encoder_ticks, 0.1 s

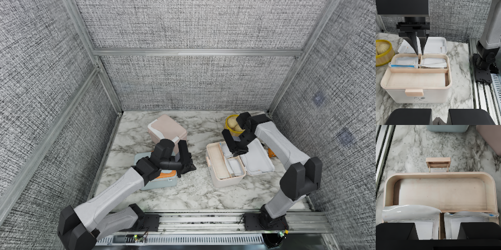R joints 17 97 89 -80 -28 -84, 281 -180 167, -11 45 -89, 98 19 -2, 15. L joints -41 62 51 -21 35 19, 180 36 219, 15 -89 -43, -98 -17 2, 0. Camera -121 66 900, 63 -1 -77, -1 -100 0
2237,3151,3057,1135,1735,1095,15,1585,2749,2625,1808,2448,2262,0

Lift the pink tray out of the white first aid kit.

2238,3154,3044,1154,1734,1097,16,1585,2749,2625,1808,2448,2262,0
